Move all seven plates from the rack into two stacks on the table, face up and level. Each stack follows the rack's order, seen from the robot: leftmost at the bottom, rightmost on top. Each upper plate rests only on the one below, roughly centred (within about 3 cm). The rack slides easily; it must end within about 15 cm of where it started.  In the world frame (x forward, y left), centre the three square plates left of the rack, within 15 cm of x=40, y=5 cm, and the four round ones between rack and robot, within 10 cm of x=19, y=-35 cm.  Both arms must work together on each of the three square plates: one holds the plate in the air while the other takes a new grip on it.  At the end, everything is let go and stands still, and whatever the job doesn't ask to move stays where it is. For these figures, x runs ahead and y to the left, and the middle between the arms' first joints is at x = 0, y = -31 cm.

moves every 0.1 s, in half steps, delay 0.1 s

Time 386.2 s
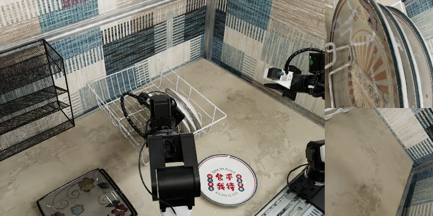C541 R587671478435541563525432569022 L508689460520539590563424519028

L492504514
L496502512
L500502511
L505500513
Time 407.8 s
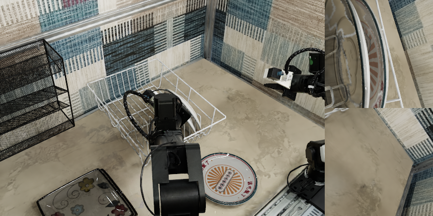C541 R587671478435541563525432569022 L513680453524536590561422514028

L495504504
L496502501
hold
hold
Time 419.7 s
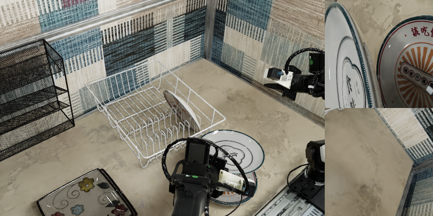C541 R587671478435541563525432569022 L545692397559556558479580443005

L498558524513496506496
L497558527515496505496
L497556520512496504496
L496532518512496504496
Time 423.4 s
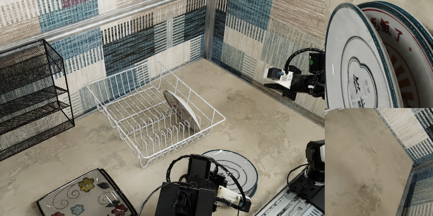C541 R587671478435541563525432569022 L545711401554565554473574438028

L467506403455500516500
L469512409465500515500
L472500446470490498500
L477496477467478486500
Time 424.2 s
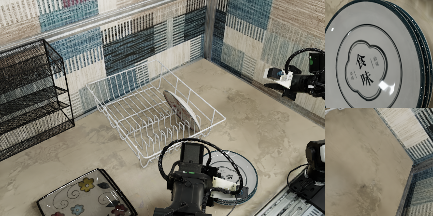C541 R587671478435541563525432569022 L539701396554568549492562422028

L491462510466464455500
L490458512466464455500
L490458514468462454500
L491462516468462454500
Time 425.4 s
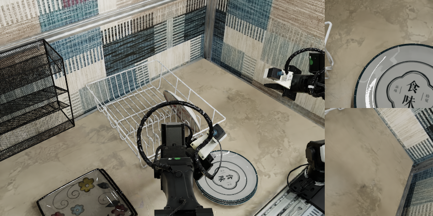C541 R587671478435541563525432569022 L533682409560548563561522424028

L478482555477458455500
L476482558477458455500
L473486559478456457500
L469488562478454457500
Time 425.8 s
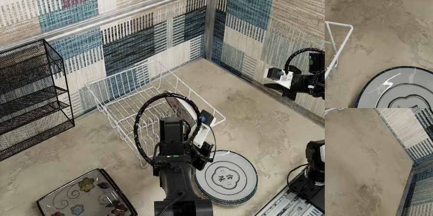C541 R587671478435541563525432569022 L532679416559542569576500435028

L466492564479454459500
L465494566479454459500
L465494568479454459500
L465496568480452458500
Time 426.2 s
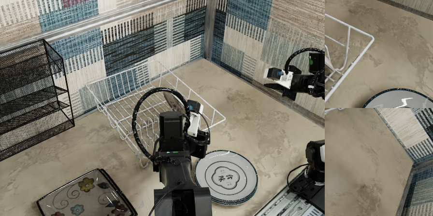C541 R587671478435541563525432569022 L529677425552537576585475454028

L465496566480452458500
L465500566480452458500
L466500565481452460500
L468500565481454460500
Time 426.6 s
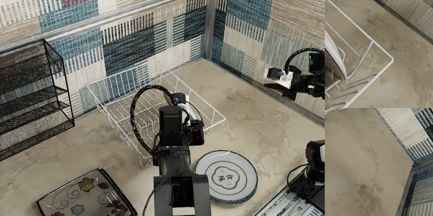C541 R587671478435541563525432569022 L525676434543535583586455475028

L468502565479454461500
L466502565479454459500
L466506565479452459500
L468514563479454459500
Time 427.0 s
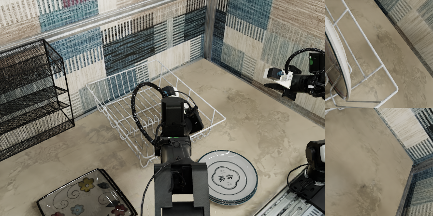C541 R587671478435541563525432569022 L522673441535534587579439492028

L473520544481464471500
L476532539484472480500
L479538535487478488500
L483540536488482491500
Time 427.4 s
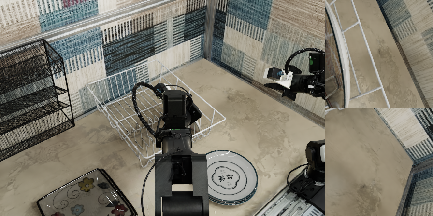C541 R587671478435541563525432569022 L520673449528535590568427507028

L484538533489486493500
L485528529494488496500
L487522528495488498500
L486524526495488498500
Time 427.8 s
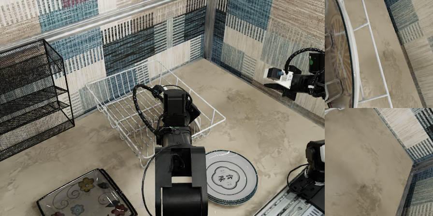C541 R587671478435541563525432569022 L519677452526536589565425512028

L486526526495488498500
L486528526495490498500
L489524521496490499500
L489520517496492501500
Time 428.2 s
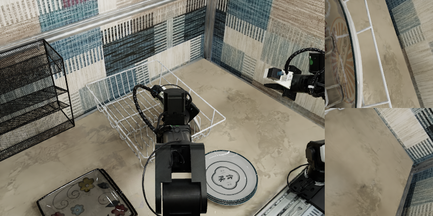C541 R587671478435541563525432569022 L519678454525537590563424514028

L490516512496492501500
L489516510497494503500
L489518510497494503500
L491518510497494503500
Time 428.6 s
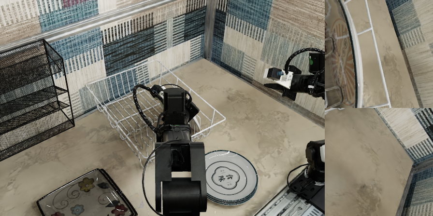C541 R587671478435541563525432569022 L518678455524537590563423514028

L490518508497494503500
L493512505
L497504503
hold
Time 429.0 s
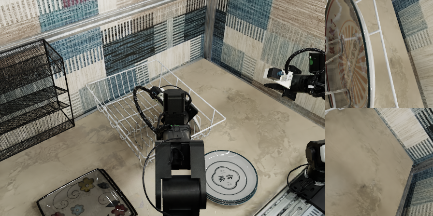C541 R587671478435541563525432569022 L517680456521538590563424517028

hold
hold
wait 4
L501508519498498501500
L503516537499496503500
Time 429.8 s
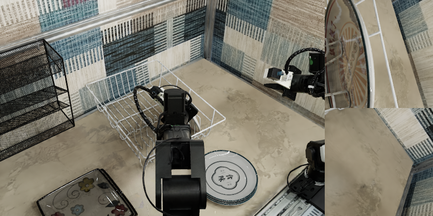C541 R587671478435541563525432569022 L517680457521538590563424517028

L500526540
L494534530
L485532518
L481526518
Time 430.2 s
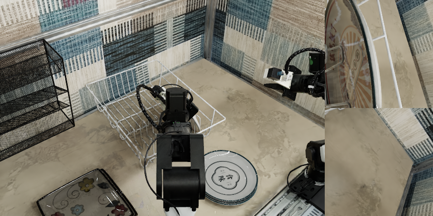C541 R587671478435541563525432569022 L518685462520540590564425519028

L480518516
L478516515
L483510517
L488504519
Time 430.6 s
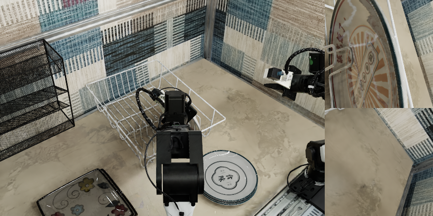C541 R587671478435541563525432569022 L517689465520539590564425519028

L491502516
L494500513
L498498511
L502498512
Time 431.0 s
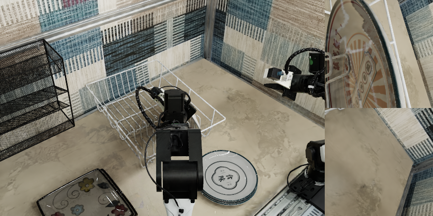C541 R587671478435541563525432569022 L517689467520538590564425518028

L505502513
L500508506
L501512502
L499516496494498500500
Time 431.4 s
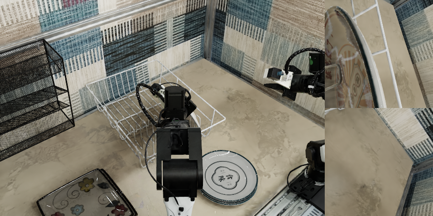C541 R587671478435541563525432569022 L517687470520536591564425516028

L499516496494498500500
L499514496494498500500
L499514496494500500500
L499514496494500500500
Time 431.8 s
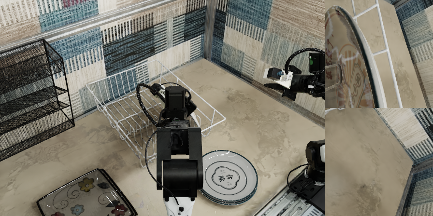C541 R587671478435541563525432569022 L517688469519537591564425517028

L499510496
L499506498
hold
hold
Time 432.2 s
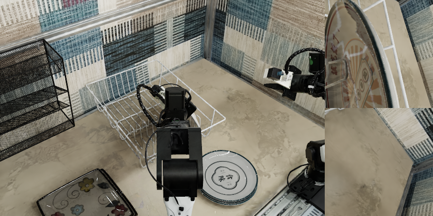C541 R587671478435541563525432569022 L517689469519539590564425519028

hold
hold
L512484504500500500472
L524468508500500500472
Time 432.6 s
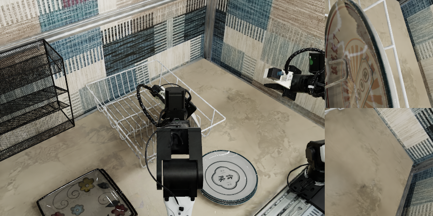C541 R587671478435541563525432569022 L518688469520539590564425518012

L518468508506498500489
L507466508514500497495
L501432508523502494495
L495398510533502490495
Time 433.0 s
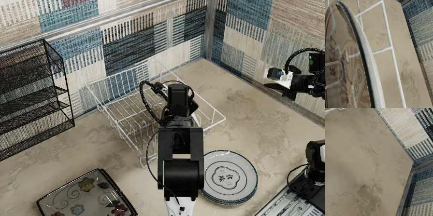C541 R587671478435541563525432569022 L518688470517541590565427521006

L491356505532502488495
L492316503534504488495
L492318503534504488495
L498324501536504489495
L504344499538504493495
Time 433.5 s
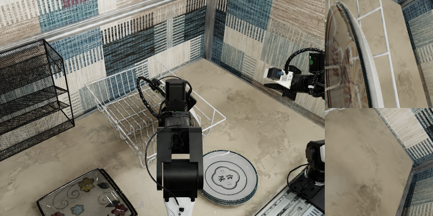C541 R587671478435541563525432569022 L516683470517542589563426522006

L501326485527504499495
L502336487525504499495
L500336487529504498495
L501350491533504498495
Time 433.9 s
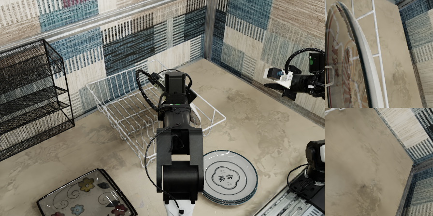C541 R587671478435541563525432569022 L516677469517543588563426524006

L497332480525504504495
L496346482523504504495
L496348484527504503495
L491334465517504513495
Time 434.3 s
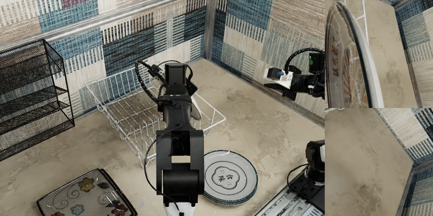C541 R587671478435541563525432569022 L516668468518544588564427524006

L490352467517504513495
L487328452509506520495
L487348460514504516495
L491360446518512525495
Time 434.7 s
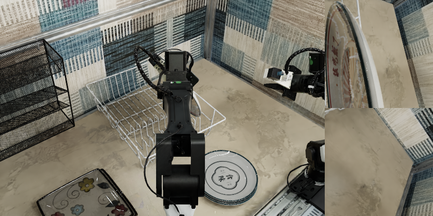C541 R587671478435541563525432569022 L516660465518550585568432526006

L493378434521520535495
L499398426526526542495
L500402430534532545495
L503406433542534544495
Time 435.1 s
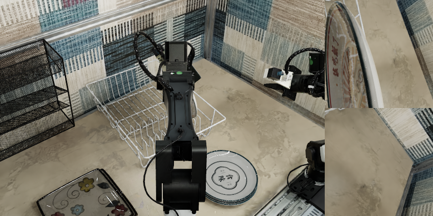C541 R587671478435541563525432569022 L516653456517554582581445519006

L506412440544538544495
L511414447547540542495
L513408453551542541495
L514402452554544542495
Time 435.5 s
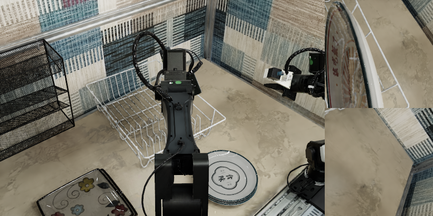C541 R587671478435541563525432569022 L516655446522555581592461501006

L516396451556544541495
L516396451557544541495
L518402451557544541495
L519410453556546541495
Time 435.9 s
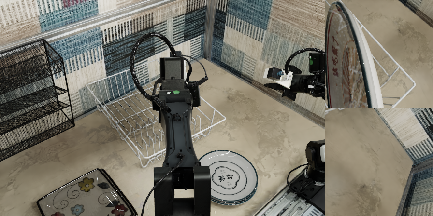C541 R587671478435541563525432569022 L518653438529552581596479480006

L521416452556546541495
L523422451556546541495
L525426451554546542495
L526430450554546542495
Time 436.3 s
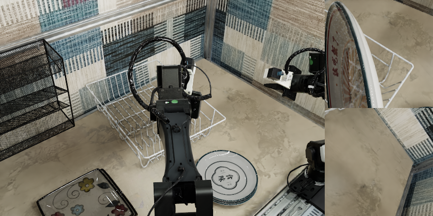C541 R587671478435541563525432569022 L519653432535550579592496462006

L526434450554546542495
L528444447554546542495
L528452449552546543495
L531458450551546541495
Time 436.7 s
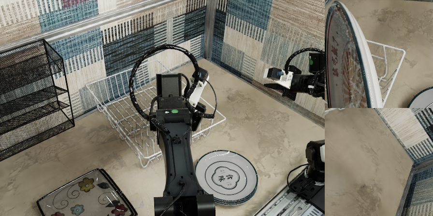C541 R587671478435541563525432569022 L523655424542549576580520443006

L532462452551546541495
L535470451549548542495
L539476450549548542495
L542484451549548540495
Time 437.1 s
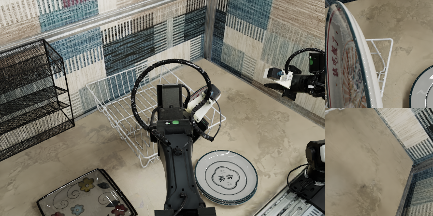C541 R587671478435541563525432569022 L525659417546550573563540433006

L546492451547548540495
L549498454546550539495
L548500457548548538495
L546504458548548538495
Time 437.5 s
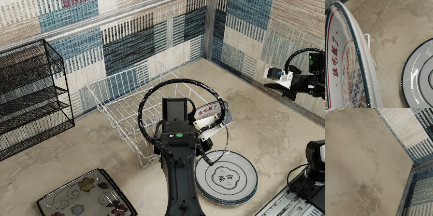C541 R587671478435541563525432569022 L529667411550554568542553427006

L548504461550548537495
L544500469552546537495
L539496477550540533495
L529486487548532525495
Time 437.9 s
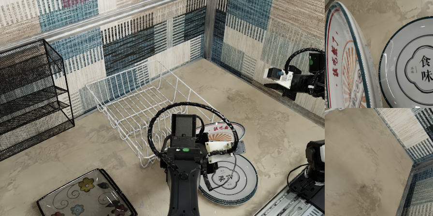C541 R587671478435541563525432569022 L536678402554560559511565425006

L522480496544526520495
L518474502542520515495
L518472504540518511495
L518470504537516508495
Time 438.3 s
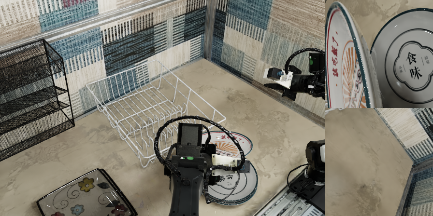C541 R587671478435541563525432569022 L539683399554562557496570428006

L517466506536514504495
L516462509535512502495
L516462509534512500495
L515462507532512501495
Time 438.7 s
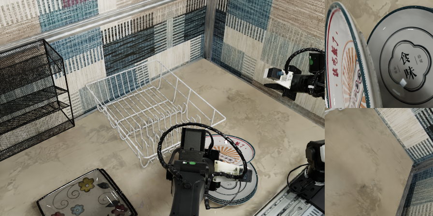C541 R587671478435541563525432569022 L540686398553563557489571431006

L515462507532512499495
L514456510531510497495
L513452512528508496495
L513450512528506494495
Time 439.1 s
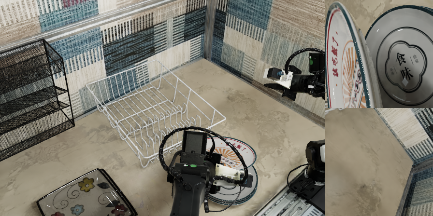C541 R587671478435541563525432569022 L540688397553564556485572432006

L511448513527506492495
L511448513527506492495
L511448513527506492495
L511452513525506493495
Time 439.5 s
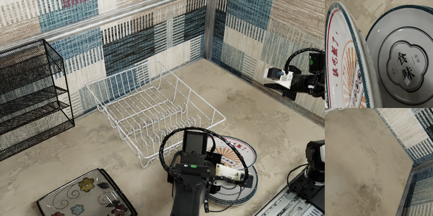C541 R587671478435541563525432569022 L540687397553562557485574434006

L510464511519506493495
L510480509512504493495
L508490504507504495495
L505496502
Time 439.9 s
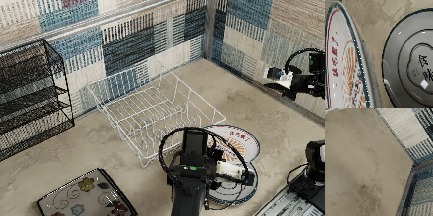C541 R587671478435541563525432569022 L541682399556555562486580442006

L503496501
hold
hold
hold
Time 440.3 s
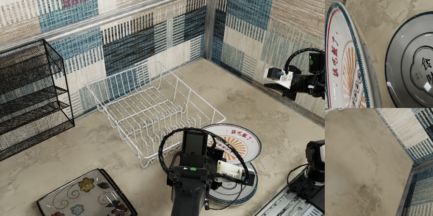C541 R587671478435541563525432569022 L542681399557554562486580442006

hold
L506530498502504506495
L512560498506508511495
L518586496510512516495
L511570500507508514495
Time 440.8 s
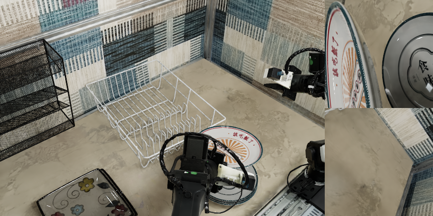C541 R587671478435541563525432569022 L544688397559555560481581444006

L505566515510502511495
L501556527514498508495
L500560530515496505495
L501558525510496505495
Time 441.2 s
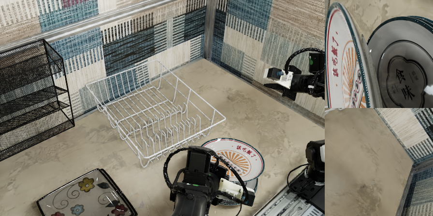C541 R587671478435541563525432569022 L545700397559556559477581446006

L497532522510496503495
L497520522511496502495
L497516520511496502495
L497528514507496502495
